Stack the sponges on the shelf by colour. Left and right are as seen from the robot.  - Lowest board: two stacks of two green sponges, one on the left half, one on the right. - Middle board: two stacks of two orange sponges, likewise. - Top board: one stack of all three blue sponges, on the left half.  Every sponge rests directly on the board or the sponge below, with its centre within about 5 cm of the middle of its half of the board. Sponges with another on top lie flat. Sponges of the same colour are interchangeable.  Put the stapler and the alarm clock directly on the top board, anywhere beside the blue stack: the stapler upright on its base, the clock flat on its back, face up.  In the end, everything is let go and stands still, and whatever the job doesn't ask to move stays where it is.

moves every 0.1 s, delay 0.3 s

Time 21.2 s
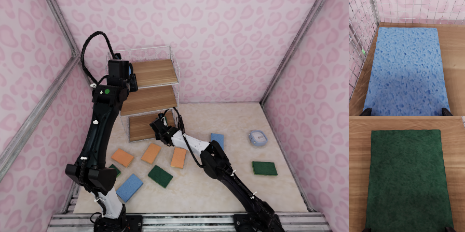C550 R483716405489567573598496518057 L443618404479543588597500523060

R499503514504501501490 L500496502
R500503512503501501490 L500498502
R501503509
R501503509
R501503509
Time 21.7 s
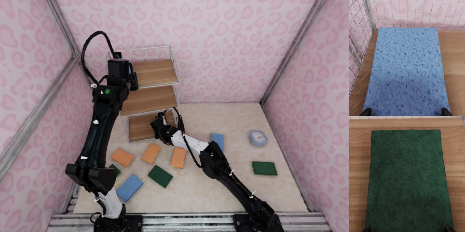C550 R482716407488566575598497518057 L444617405481541589598499521060

R501503509
R502503507 L500503501
R502503505 L500503501
R502503503 L500503500
R502503502
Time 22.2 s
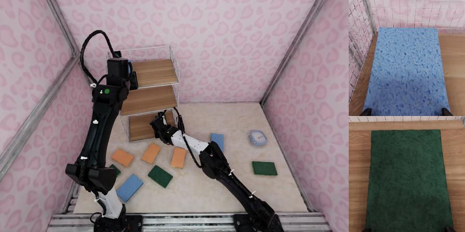C550 R481716408488565575598497518057 L444616405481540590598499521060

R501503501
R501503500
R501503499
R501503499
R501503499
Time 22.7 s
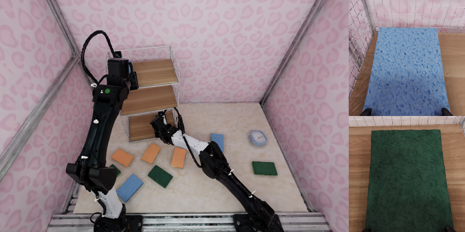C550 R482716410488564576598497517057 L444617406481540590598499521060

R501503499
R501503499
R501502499
R501503499
R501503499499500499523 L500501499500500500526
R501503499499500499523 L500501499500500500526
R501502498499500499520 L500500499500500500522
R498502496 L500496499
R498502496 L500495499
R498502496 L500495498
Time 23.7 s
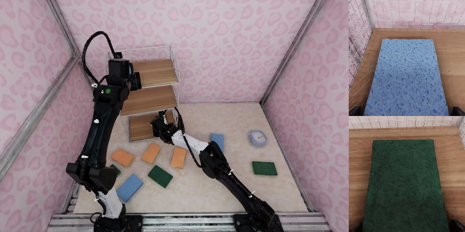C550 R482716410489563577599497516078 L444618406481541589598500521084

R498497489 L499495499
R498493482 L500495499
R502488477 L500495499
R503484472498501499500 L499495499
R505479463497504499500 L500497499
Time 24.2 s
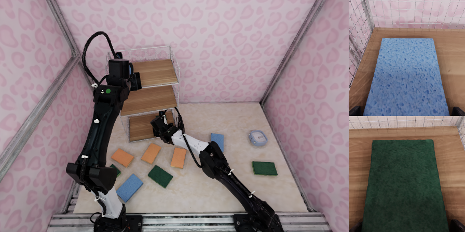C550 R483716410489563577599497516079 L444618406481541589598500521084

R505475456498506499500
R507472450499508500500
R509468448500509501500
R510465451501511503500
R508465466502509505500
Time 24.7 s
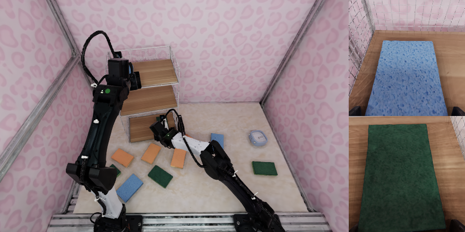C550 R485716401495566575599494512079 L444617406481540589598499521084

R510458471504511507500 L501499495
R512449473507512509500 L503497490
R514443468508513510500 L505496486
R507444475509510510500 L504497487
R507446473509510510514 L504500486
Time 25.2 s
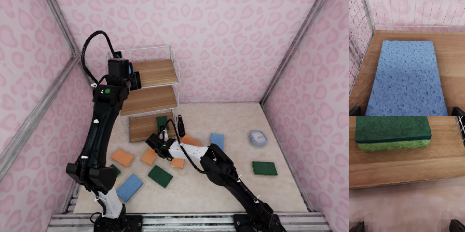C550 R489718382505571570599487505079 L444617406481540590598499521084

R512450472508511510514 L504504487
R520452467507512509508 L504507486497500500500
R515453475507510509500 L504507488497500500500
R516452476508510510500 L508508486497501500500
R520454475507510509500 L513509484497501500500
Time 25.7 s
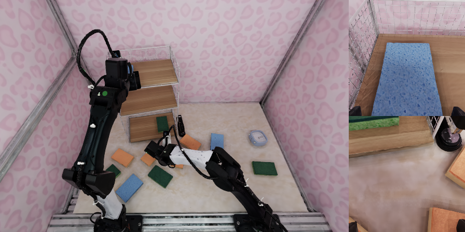C550 R494712368512570570599487496092 L445613401481538591598499521084

R527457470507510508500 L517511482497501500500
R520459476507509508500 L513509486
R522459478507508509500 L518514486497500500500
R526460479506508509500 L524519485497500500500
R534461475506509508500 L532525482496500500500
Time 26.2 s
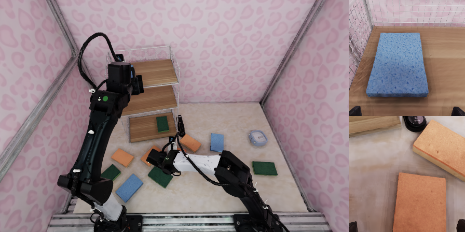C550 R502706356518570569598487488092 L449613395484539591598499518084

R525462481506507508500 L524518487
R527464484506507508500 L522517491500498499500
R533467486505506507500 L523520492501498499500
R542468484504506506500 L528525490
R532469488505505507500 L524518493501499499500
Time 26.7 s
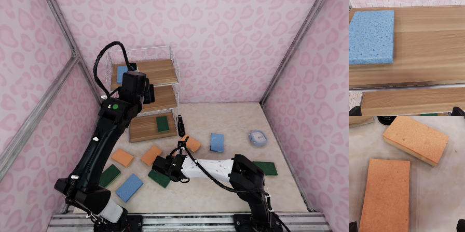C550 R511701346521571568598489481092 L461618388488542590599500514084

R532470493505504508500 L523517495501498499509
R535474496504504508500 L523519496502498499509
R543476497503504507500 L528525494501498499506
R533476500503503508500 L524523495
R533478503502502508500 L523522496501499499500
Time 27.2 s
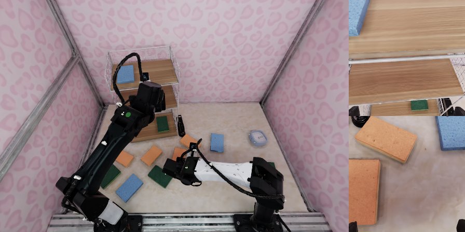C550 R524696340524571566597490477092 L471626384489542590599500512089

R535482504501501507500 L524525497
R541484505501500506500 L529532496501499500500
R530483505502500506500 L524526497
R527483507502498507500 L524527499501499500500
R528485509502498507500 L526530501
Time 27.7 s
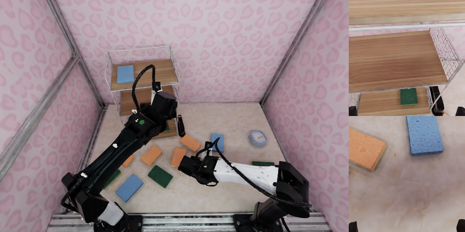C550 R540692339526572564596490472092 L482634380492542590600499509092

R537487511501498506500 L531538500500499502500
R527486510503498506500 L528537500
R524486511503496506500 L526538500499500503500
R525488513503496506500 L526536500
R533488515503497506500 L530539499500500502500
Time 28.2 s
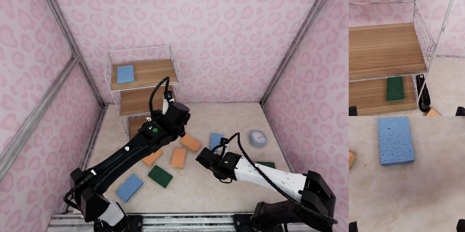C550 R557690342527574562595490470092 L494641377495540591600498506092

R524486514504497507500 L526536500
R521486514505495506500 L525538499499500502500
R522487516505494506500 L526538499500500502500
R530488518505495506500 L530541498
R522486516507495506500 L525539498499500503500
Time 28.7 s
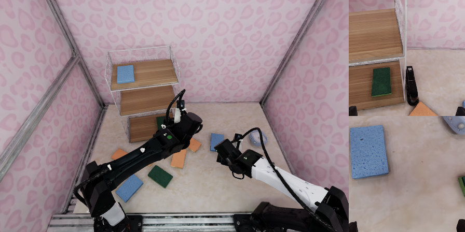C550 R571689345527576559595490469092 L505651376498540592600498503092

R520484517508494505500 L525540498499500503500
R521484518508494505500 L524539498500500502500
R530483520508495505500 L529542497500501502500
R522483518509495504500 L523540496500501503500
R521481516510494504500 L523541496500501504500
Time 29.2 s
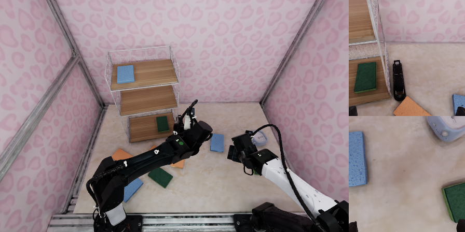C550 R585689348526579556595490469092 L515660375501539592600497500092

R523479516511494503500 L524541496500501503500
R533478517511496503500 L528543496500501503500
R524477517512496502500 L523540496499501504500
R522475514512494501500 L523539496500501503500
R525472513513494501500 L524537497501501502500
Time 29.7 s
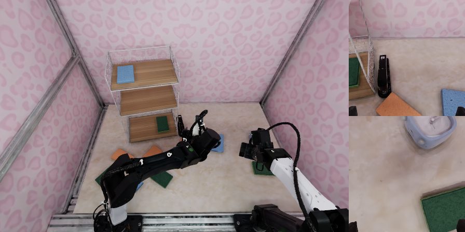C550 R600690350525582552594492468092 L526670373505538592600497495092

R534470511513495501500 L529539496501501502500
R526469513514496499500 L524534496
R510469516514494498500 L525533496500501502500
R498472518513493498500 L525531497501501500500
R497473517513495498500 L530535497501502500500
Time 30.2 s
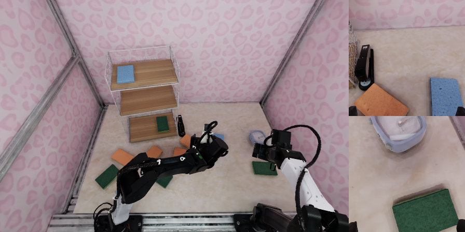C550 R614690348524583550593494465092 L536683371509538592600499491092

R498472517513496498500 L523532497
R499473516513497498500 L523535497500502502500
R500473516513498498500 L522535497501502502500
R500475515512498498500 L525535498
R500479511510499499500 L523537496500503502500
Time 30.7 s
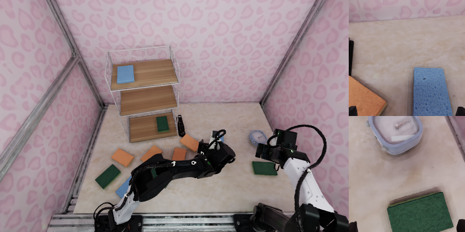C550 R615689348522583552595495468092 L546693369513538592599499487092

R500486507507499499500 L514528497500502503500
R500494503503500500500 L508524500500501503500
L507522502
R500502499 L508525503500501503500
R500502499 L506528502499502504500
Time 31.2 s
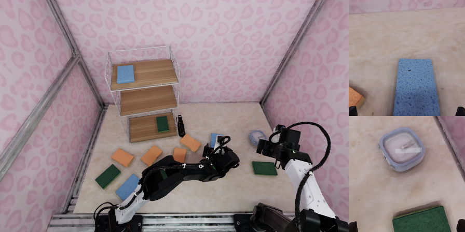C550 R615683352522576561595496470092 L554701369516537591599497484092

R500502499 L504528501499502505500
R500502499 L505526501499502505500
R500502499 L506525500499502504500
R500502499 L506525500499502504500
R500502499 L505525500498502504500
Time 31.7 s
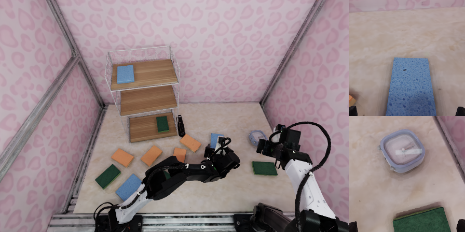C550 R615682352522576562595497470092 L556705370516536592599497484092

R500502499 L503522499498502504500
R500502499 L502520499498502504500
L501518498498502504500
L501518498498502505500
L501519498498502505500
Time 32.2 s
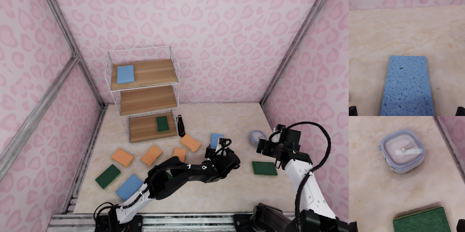C550 R615682352522576562595497470092 L558707370517536592599496483092

R500502499 L500519499498501505500
L500517498499501504500
L500512498499501503500
L500505499
hold
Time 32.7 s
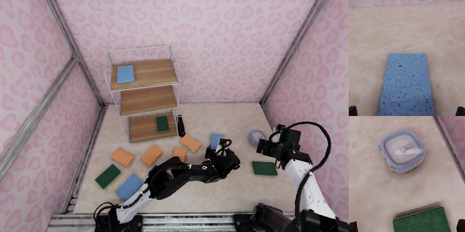C550 R615682352522576562595497470092 L558710370517537591598498482092

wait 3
L501509509
L503518518500499500500
L504526519
L501528517
L499522512
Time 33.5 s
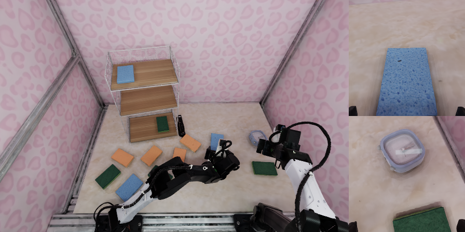C550 R615682352522576561595497470092 L559713371517538591598500481092

L502513508
L504503506501500497500
L501502505
L499502504
L498502504
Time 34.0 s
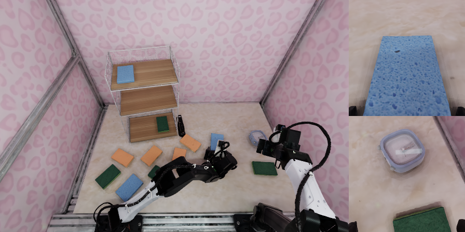C550 R615683352522576561595497470092 L559722375516538591598501482092

L498502504
L498502504
L498502504500499500460
L499502503500499500460
L500501501500500500460
L500501499500500500460
L500498499500500500460
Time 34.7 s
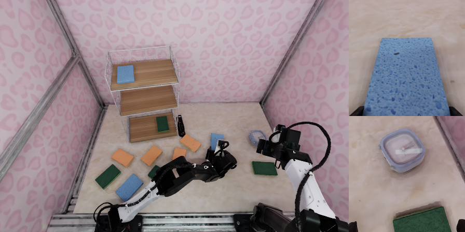C550 R615683352522576561595497470092 L560722376517538591598500482068

L499496499500500500460
L499491499
L499486498
L499477498
L499467498
L499467498
L500468499
L502469500
